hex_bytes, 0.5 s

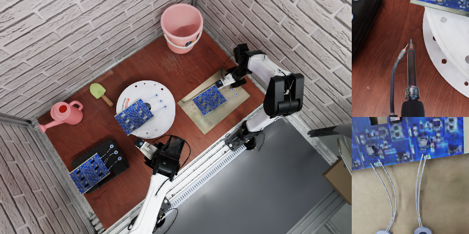R 302 866 383, -8 100 -4, -42 0 91, 35. L -114 762 15, -53 80 27, 55 9 83, 27. Camera 918, 0 98 22, 100 0 0

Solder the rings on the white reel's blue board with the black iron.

8008008008008008009AD72EB867526BA8D981BFFF
